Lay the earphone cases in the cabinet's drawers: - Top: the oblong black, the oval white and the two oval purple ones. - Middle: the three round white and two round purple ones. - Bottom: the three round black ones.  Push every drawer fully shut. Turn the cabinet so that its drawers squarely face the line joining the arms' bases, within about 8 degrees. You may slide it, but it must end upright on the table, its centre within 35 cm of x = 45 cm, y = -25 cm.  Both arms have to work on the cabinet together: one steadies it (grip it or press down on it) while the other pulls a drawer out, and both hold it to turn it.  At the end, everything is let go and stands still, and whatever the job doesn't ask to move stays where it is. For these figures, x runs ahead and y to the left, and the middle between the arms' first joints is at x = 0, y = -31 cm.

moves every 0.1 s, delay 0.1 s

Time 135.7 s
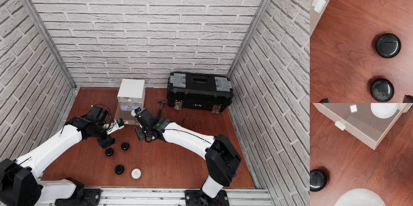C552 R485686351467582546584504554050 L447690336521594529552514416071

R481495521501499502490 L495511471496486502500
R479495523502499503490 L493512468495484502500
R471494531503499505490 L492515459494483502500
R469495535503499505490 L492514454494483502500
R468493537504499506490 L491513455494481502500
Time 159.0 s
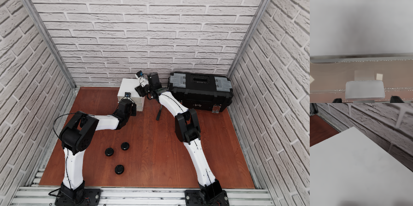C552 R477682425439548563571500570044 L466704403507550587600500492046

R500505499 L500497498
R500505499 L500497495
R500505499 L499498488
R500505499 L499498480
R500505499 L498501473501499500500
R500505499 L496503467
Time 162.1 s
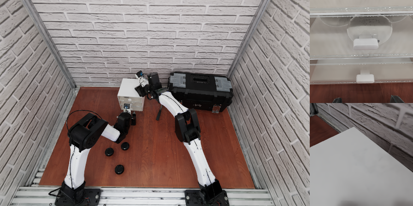C552 R477682425439548563571499570044 L465715395506539592600500493046

R500505499
R501505499
R500505499 L501498503
R500505498 L501498506
R501505499 L501498511
R500505499 L502497514
R500505498 L502495516
R500505498 L503493515
R500505499 L502494515
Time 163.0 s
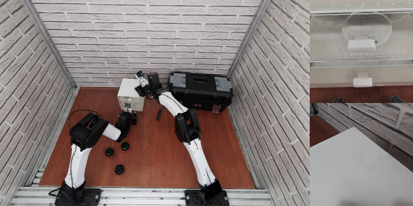C552 R477682425439548563571499570044 L466716397506539592600500493046

R501505499 L500495516
R501505499 L499495513
R501505499 L499495512
R500505498 L500495511
R500505498 L501495510
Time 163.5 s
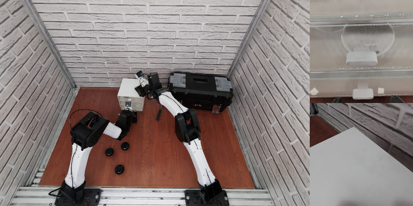C552 R477682425439548563571499570044 L466716400506540592600501493046

R501505499 L500495509
R501505499 L500495507
R500505498 L500494507
R501505499 L500494507
R501505499 L500494507
R501505499 L500494507
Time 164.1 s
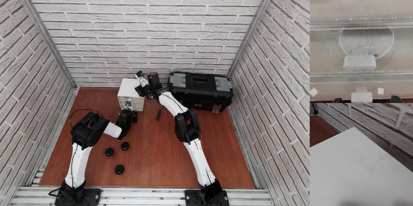C552 R477682425439548563571499570044 L466715401506539592600500493046

R500505498 L500496504
R501505499
R501505499
R501505499
R500505498
R501505499
R500505498 L500500500500501500493
R500505498 L500500500500501500493
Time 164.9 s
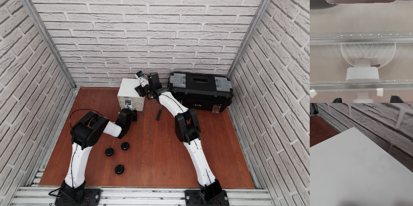C552 R477682425439548563571499570044 L466715402507539592600500493043

R500505498 L500500500500500500486
R501505499 L500500500501500500486
R501505499 L500500500501500500486
R500505498 L500500500501500500486
R501505499 L500500496500500499486
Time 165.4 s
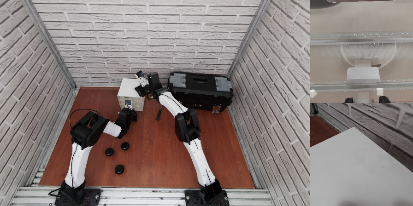C552 R477682425439548563571499570044 L465715402506539592600500493020

R501505499 L502499492500500499489
R500505498 L500500483499500499493
R500505498 L498500474497500499493
R501505499 L497500462493500500493
R501505499 L497501454489500500490
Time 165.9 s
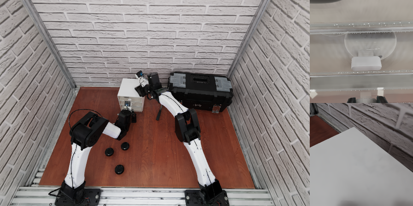C552 R477682425439548563571499570044 L465715398507539592600500492020

R500505499 L496501451486500501490
R500505498 L496501450484500501490
R500505498 L496501449483500501490
R500505498 L496502448483499501490
R501505499 L496502452484499501490
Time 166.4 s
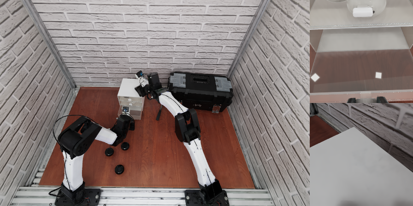C552 R477682425439548563571499570044 L463715381506553584600500492020

R501505499 L497502455485499500490
R500505498 L497501464488499500490
R500505498 L497501470490500500490
R500505498 L498501479493500500490
R501505498 L498501484495500500490
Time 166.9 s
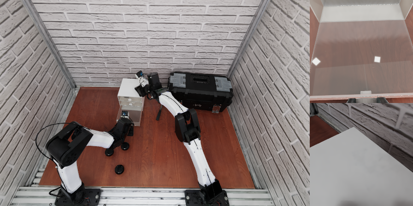C552 R477682425438548563571500570044 L463715372506562578600500493020

R500505498 L499501487496500500490
R500505498 L499501488497500500490
R501505498 L499500488497500500490
R500505498 L499501488497500500490
R500505498 L499501490497500500490
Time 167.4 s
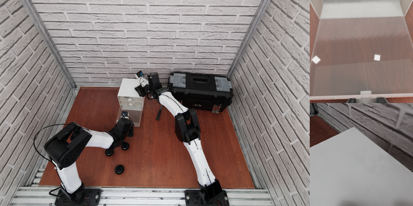C552 R477682425438548563571500570044 L463715369506564577600500493020

R500505498 L499501494
R500505498 L499501497499500500528
R501505498 L500501499499500500528
R501498498 L500500500500500499519
R501491498 L500497503
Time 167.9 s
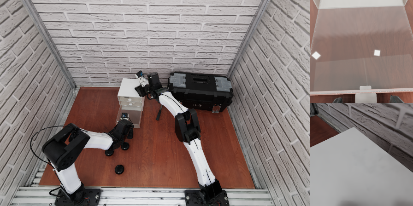C552 R477682425438548563571500570044 L462716367505567574600501492045

R501479498 L500496502
R501470498 L500495501
R501462497 L500494500
R501461497 L501493501503499499500
R500455498504500503500 L501489494503499499500
